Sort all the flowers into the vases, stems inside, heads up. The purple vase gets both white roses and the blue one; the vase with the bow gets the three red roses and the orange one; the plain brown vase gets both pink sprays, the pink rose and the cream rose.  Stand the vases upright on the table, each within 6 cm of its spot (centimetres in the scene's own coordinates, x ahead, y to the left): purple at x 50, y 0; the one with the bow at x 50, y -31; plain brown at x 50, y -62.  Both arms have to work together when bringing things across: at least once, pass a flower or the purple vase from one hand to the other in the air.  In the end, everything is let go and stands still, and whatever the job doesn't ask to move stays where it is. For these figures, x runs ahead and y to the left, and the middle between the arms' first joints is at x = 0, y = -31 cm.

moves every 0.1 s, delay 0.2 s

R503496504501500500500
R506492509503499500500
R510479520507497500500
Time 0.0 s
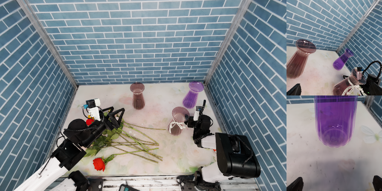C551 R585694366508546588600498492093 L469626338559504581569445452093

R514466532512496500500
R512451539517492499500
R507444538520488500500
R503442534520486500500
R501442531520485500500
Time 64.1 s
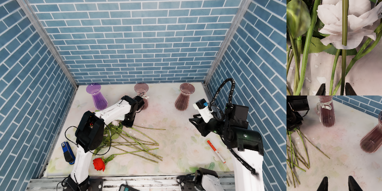C551 R559640331451560563579500561027 L471700351480598502521502598027

L500498505
L500497505
L500496504
L500496504
L500496503
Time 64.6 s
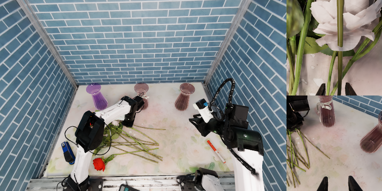C551 R559640331451560563579500561027 L471701352481598504521501598026

L500496503501501499474
L500496502501500500474
L500497501501500500490
hold
hold
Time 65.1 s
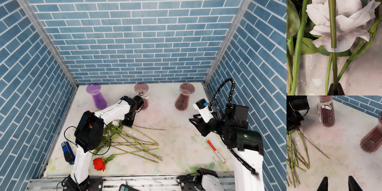C551 R559640331451560563579500561027 L471701353482598505523500597002

hold
L500494500
L500489500
L498473498500501500499
L497458496500503500499
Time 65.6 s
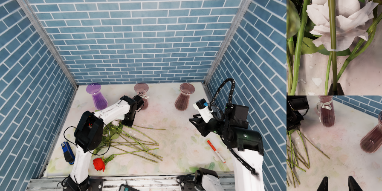C551 R559640331451560563579500561027 L471700353482598505523499597001

L495444492501505500499
L492438487500507501499
L491448485498506502499
L491460485497506503499
L493480488496504504499
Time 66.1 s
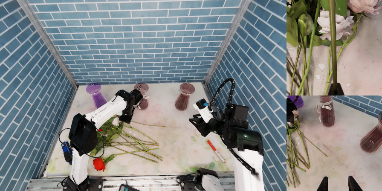C551 R559640331451560563579500561027 L471683352485598509526495596001

L494493490496503504499
L497498494497502503499
L499499497
hold
hold
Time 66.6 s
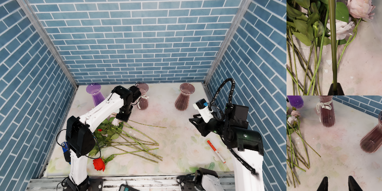C551 R559640331451560563579500561027 L468676349483598507530498596001

hold
hold
L500502501
L500503501
L500503501
